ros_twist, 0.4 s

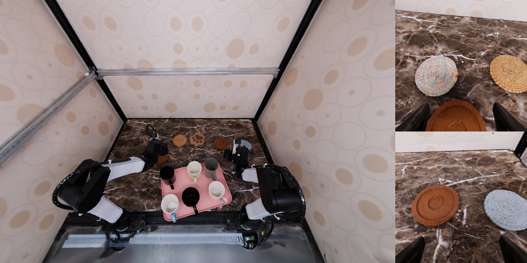R 385 -302 69, 87 -5 -50, -6 -100 0, 95. L 407 188 89, 82 7 -57, 11 -99 2, 78. Camera -61 -58 798, 64 -1 -77, -1 -100 0

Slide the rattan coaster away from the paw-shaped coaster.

right_twist: {linear: {x: 0.002, y: 0.003, z: -0.001}, angular: {x: 0.00, y: 0.02, z: 0.01}}
right_gripper: {position: 0.094}
left_twist: {linear: {x: 0.039, y: -0.118, z: -0.016}, angular: {x: -0.08, y: 0.42, z: 0.13}}
left_gripper: {position: 0.078}
